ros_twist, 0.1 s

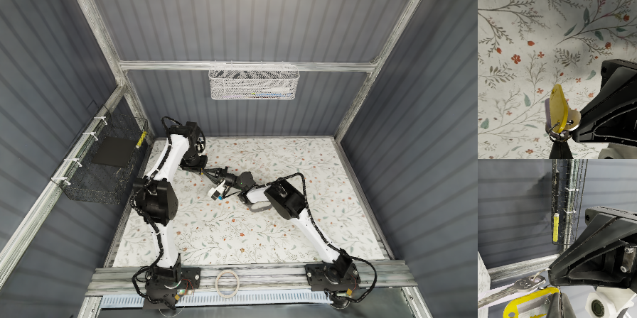R 390 199 157, 16 92 35, -6 -35 94, 1. L 379 224 169, 2 -12 -99, -19 -97 12, 2. Camera -119 67 876, 63 -2 -78, -3 -100 1

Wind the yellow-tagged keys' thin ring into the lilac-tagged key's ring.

right_twist: {linear: {x: 0.000, y: 0.000, z: 0.000}, angular: {x: 0.00, y: 0.00, z: 0.00}}
right_gripper: {position: 0.000}
left_twist: {linear: {x: -0.003, y: -0.009, z: 0.000}, angular: {x: 0.00, y: 0.00, z: 0.00}}
left_gripper: {position: 0.000}
